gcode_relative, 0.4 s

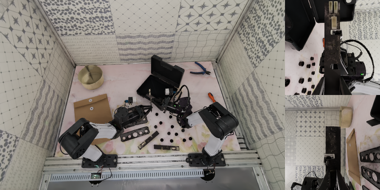R 309 -14 151, 41 91 -1, 0 -1 -100, 11. L 257 14 152, 50 -86 -12, -1 -15 99, 24. Camera -139 38 977, 51 2 -86, -1 -100 -2

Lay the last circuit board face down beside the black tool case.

T1 G91 G1 X0.8 Y-0.7 Z0.0 A0.0 B0.0 C0.0 S0.0
T2 G91 G1 X0.2 Y0.3 Z0.0 A-0.2 B-0.3 C0.0 S15.2
